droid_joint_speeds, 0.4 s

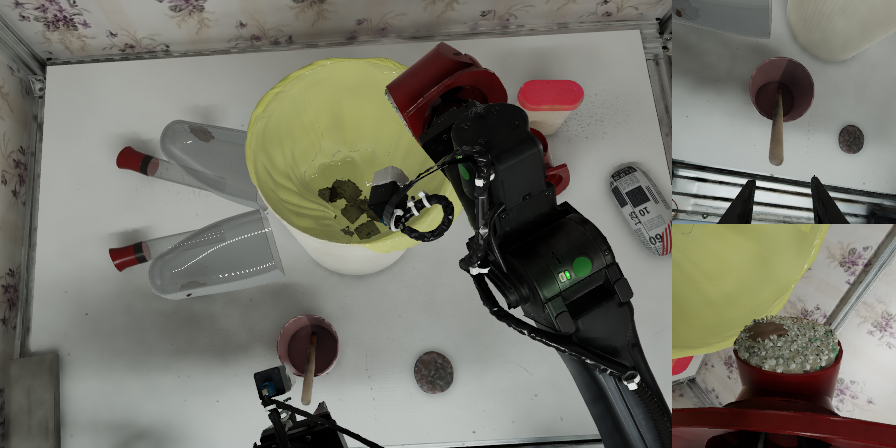R joints 28 104 124 -54 14 -109, 443 -102 399, 83 18 -52, 35 56 75, 19. L joints -82 83 76 -78 -31 -100, 119 59 203, 52 -1 -85, 28 -94 18, 37. Camera 152 -1 1013, 26 3 -97, 0 -100 -3

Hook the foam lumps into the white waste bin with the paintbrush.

[0.00, 0.00, 0.00, 0.00, 0.00, 0.00, 1.00, 0.00, 0.00, 0.00, -0.01, 0.00, 0.01, 0.63]
